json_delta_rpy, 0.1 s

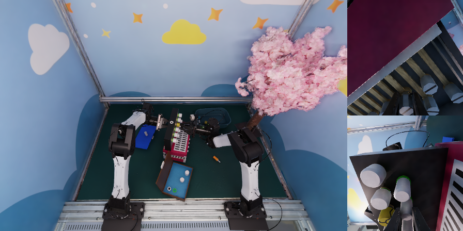R 414 6 164, 22 97 2, -9 4 -100, 18. L 426 63 165, -13 -98 -12, 75 -17 63, 19. Camera -131 65 903, 65 -1 -76, -1 -100 1

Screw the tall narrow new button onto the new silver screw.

{"right": {"grip": 0.00}, "left": {"position": {"x": 0.2, "y": 0.0, "z": 0.5}, "rotation": {"roll": -0.1, "pitch": 0.0, "yaw": 0.2}, "grip": 0.28}}
